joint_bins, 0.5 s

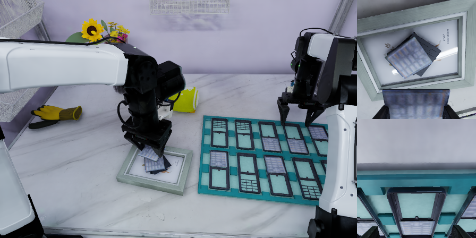R joints -9 139 122 -90 1 -4, 393 -373 47, -31 3 -95, -10 -100 0, 69. L joints -47 101 80 -68 0 -25, 221 66 107, 0 -1 -100, -38 -93 1, 51. Camera -148 -32 558, 73 5 -68, 5 -100 -2

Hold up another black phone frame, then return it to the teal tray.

126 76 44 158 128 124 188 128 129 128 128 128 128 127
